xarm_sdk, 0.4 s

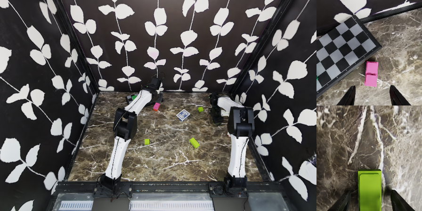R 442 -366 15, 0 -33 -94, -100 -5 2, 59. L 555 81 126, 54 -15 -83, -27 -96 0, 51. Camera -136 81 884, 64 -1 -77, 0 -100 2
right.set_servo_cartesian([441.5, -366.4, 15.3, 178.9, -19.5, -86.8])
right.set_gripper_position(543)
left.set_servo_cartesian([555.5, 80.9, 125.8, -179.7, -34.0, -16.1])
left.set_gripper_position(471)

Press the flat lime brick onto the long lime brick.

right.set_servo_cartesian([442.7, -366.5, 15.1, 179.2, -19.6, -86.7])
right.set_gripper_position(510)
left.set_servo_cartesian([555.3, 81.0, 125.7, -179.7, -33.9, -16.1])
left.set_gripper_position(475)
